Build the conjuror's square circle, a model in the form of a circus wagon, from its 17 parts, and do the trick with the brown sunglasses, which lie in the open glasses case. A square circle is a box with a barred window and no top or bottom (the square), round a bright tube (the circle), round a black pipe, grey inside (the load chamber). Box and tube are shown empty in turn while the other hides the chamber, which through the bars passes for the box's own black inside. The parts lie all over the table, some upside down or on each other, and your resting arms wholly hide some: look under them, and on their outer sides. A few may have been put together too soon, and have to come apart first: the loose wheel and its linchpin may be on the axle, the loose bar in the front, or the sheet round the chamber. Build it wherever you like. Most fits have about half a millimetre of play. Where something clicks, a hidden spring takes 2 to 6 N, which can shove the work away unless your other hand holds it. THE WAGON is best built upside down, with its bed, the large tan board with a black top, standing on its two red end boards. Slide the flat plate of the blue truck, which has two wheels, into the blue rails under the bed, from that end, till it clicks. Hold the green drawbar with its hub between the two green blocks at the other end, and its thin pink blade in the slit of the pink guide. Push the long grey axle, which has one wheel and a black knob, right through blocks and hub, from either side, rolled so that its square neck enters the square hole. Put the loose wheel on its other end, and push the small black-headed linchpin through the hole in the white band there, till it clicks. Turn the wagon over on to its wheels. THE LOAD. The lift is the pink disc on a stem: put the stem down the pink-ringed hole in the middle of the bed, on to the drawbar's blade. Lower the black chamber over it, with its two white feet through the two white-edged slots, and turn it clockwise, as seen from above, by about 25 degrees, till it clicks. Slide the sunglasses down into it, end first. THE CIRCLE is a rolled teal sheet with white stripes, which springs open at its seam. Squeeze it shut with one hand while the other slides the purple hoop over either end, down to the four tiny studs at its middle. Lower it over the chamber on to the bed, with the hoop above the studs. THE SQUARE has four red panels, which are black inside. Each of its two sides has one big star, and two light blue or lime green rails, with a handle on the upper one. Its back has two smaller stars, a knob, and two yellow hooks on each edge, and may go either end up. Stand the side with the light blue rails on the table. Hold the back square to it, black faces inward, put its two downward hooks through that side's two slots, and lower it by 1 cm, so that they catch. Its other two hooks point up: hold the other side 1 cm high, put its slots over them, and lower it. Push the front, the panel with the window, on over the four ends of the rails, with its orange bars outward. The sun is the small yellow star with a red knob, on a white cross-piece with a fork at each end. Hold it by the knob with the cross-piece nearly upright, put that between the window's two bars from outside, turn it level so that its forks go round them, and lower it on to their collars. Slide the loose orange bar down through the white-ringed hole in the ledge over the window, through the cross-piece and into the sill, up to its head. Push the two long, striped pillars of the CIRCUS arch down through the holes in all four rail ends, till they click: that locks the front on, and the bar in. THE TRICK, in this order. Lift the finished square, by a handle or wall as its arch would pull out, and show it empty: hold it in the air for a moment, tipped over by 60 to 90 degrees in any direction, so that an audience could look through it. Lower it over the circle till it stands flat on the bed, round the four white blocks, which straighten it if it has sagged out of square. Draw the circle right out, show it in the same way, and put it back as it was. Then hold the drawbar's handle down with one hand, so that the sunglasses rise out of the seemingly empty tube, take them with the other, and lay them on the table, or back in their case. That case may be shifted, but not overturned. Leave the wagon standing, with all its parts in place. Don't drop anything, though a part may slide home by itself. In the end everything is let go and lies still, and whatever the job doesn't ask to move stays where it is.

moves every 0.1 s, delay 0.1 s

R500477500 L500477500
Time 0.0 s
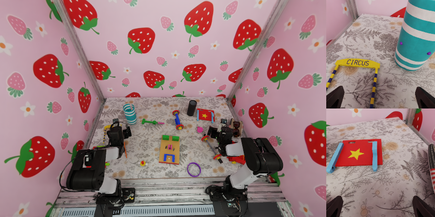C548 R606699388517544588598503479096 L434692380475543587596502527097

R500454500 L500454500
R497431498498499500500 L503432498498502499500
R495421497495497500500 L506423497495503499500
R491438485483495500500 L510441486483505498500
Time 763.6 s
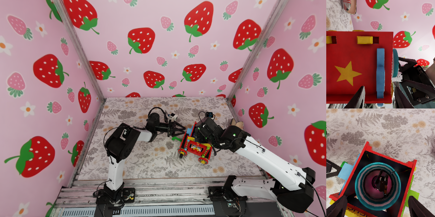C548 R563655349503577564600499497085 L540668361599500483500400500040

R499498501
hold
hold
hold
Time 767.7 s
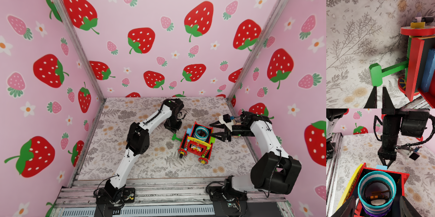C548 R571651351409534523524498597061 L528690371520598493586479453008

R498494500500501504500 L498512492496501504500
R499497500 L497510494496501503500
L498505497
L498500498
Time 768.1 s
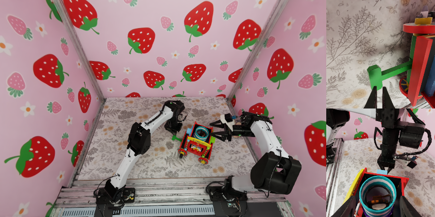C548 R570649351408530523524498597061 L529694369517598490586480453008

L499496499
L499496500
L500496501
L501496502
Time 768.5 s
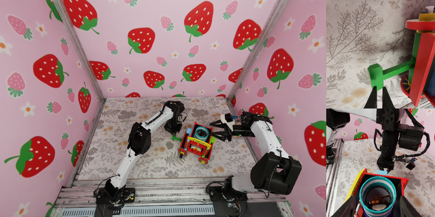C548 R570648351408530524524498597061 L528694368516598489586480453008

R500502500 L501496502
R500502500 L501496502
R500502500
R500502500
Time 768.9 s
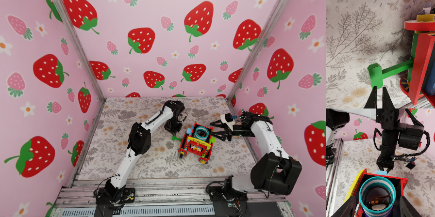C548 R570648351408530524525498597061 L528694369516598489586480453008

R500502499
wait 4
L499509500
L498518501
L499523500
L501519501
L503513504503499498500
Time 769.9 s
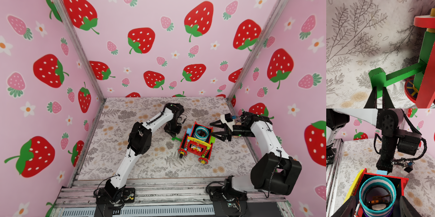C548 R570648351408530524525499597061 L527700368514598487586481453008

L503512504503499497500
L503512504503499498500
L503510504503499498500
L503504504503499498500
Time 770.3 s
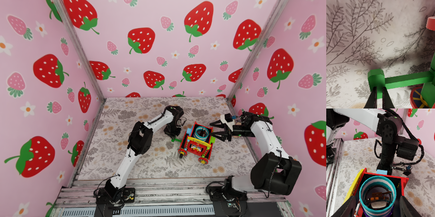C548 R570649351408530524525499597061 L528706368515598487586481453008

L502505503503499498500
L501506502502499498500
L500507502
L501504502
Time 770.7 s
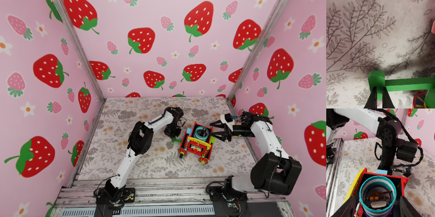C548 R570649351408530524525499597061 L528708368515598488586481453008

L500504501
L499506500501499500500
L498504500
L498503499
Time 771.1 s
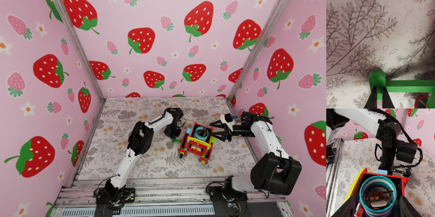C548 R570649351408530524525499597061 L528709368516598488586480453008

L498503499
L497503499
L497503499
L497503499
L498503499
L498503499
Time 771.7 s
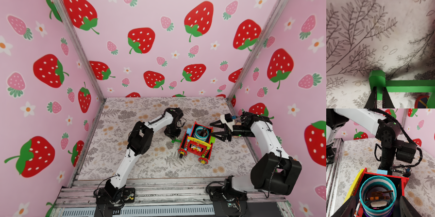C548 R570649351408530524525499597061 L528709368516598489586480453008

L498503500
L498503500
L499503500
L499503499
